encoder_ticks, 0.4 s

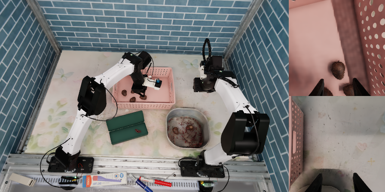R joints -1 89 70 -45 -2 -3, 374 -303 148, 45 2 -89, 5 -100 0, 48. L joints -35 140 129 -73 16 66, 380 -21 72, -8 -29 -95, -98 20 2, 45. Camera -143 -18 877, 53 -1 -85, 3 -100 2
2041,3057,2845,1540,2030,2016,48,1648,3639,3515,1216,2235,2795,45

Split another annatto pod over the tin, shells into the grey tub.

2041,3057,2845,1540,2030,2016,48,1649,3648,3437,1300,2235,2808,46
